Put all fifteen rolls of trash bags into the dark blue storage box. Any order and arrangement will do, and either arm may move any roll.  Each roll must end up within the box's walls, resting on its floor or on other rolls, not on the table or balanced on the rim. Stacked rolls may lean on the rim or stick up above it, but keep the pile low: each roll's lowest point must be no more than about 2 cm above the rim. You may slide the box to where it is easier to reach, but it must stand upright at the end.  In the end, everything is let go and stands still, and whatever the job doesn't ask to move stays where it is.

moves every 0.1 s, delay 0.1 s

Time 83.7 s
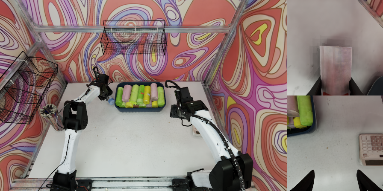C551 R551677359507587550599501483070 L429717425494588548578474557034

L493426488507516499490
L499419475511522499490
L520420455512529499490
L540421452514533499490
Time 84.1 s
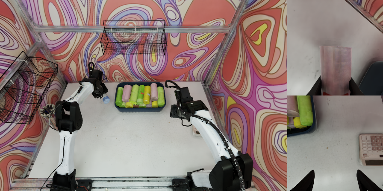C551 R551677359507587550599501483070 L425704419498588547584476549034

L561435463514534499490
L577450474512534500490
L583468489510531499490
L578478495508526499490
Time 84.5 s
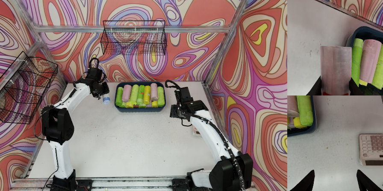C551 R551677359507587550599501483070 L440687407511584553594474521034

L559481499507519499490
L545486500506513499490
L525495499503508499490
L514497499502505499490
